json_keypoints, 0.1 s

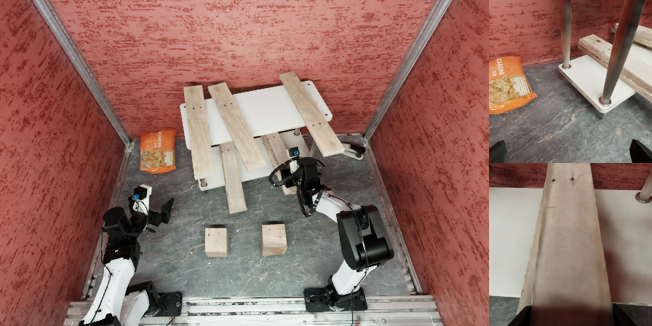R 459 -194 119, 80 23 -55, 28 -96 0, 61. L 314 280 190, 89 -37 -27, -38 -93 1, 93. Camera -99 -18 1005, 56 0 -83, -3 -100 -2
{"right": {"points": [363.2, -222.2, 185.2, 448.3, -155.4, 119.3, 470.6, -233.2, 119.1]}, "left": {"points": [206.7, 323.8, 222.0, 292.3, 227.6, 190.2, 334.9, 332.4, 188.8]}}

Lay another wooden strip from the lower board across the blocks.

{"right": {"points": [359.8, -222.0, 195.1, 450.7, -160.6, 136.1, 469.4, -225.3, 136.0]}, "left": {"points": [206.7, 323.8, 222.3, 292.5, 227.8, 190.4, 334.8, 332.2, 189.1]}}
